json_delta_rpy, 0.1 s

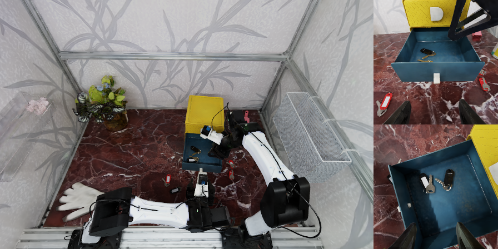R 320 -177 190, 20 49 -85, 91 -41 -2, 55. L 189 -119 147, 94 -7 -35, -8 -100 -1, 64. Camera -108 -49 898, 63 -1 -78, 0 -100 1

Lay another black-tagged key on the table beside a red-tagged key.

{"right": {"position": {"x": 8.1, "y": 8.5, "z": -5.0}, "rotation": {"roll": 1.5, "pitch": -0.9, "yaw": -2.0}, "grip": 0.61}}
